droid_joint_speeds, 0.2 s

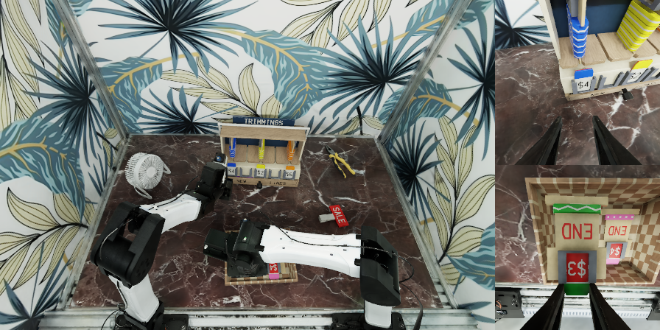R joints 73 110 90 -68 10 71, 134 42 98, 14 0 -99, 4 -100 1, 31. L joints -26 100 56 7 -10 -7, 436 123 91, 75 -21 -63, -25 -97 2, 41. Camera -115 58 879, 62 -2 -78, -1 -100 2

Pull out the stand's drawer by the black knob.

[0.03, 0.04, -0.23, 0.34, 0.08, 0.02, 0.77, 0.00, 0.00, 0.00, 0.00, 0.00, 0.00, 0.53]
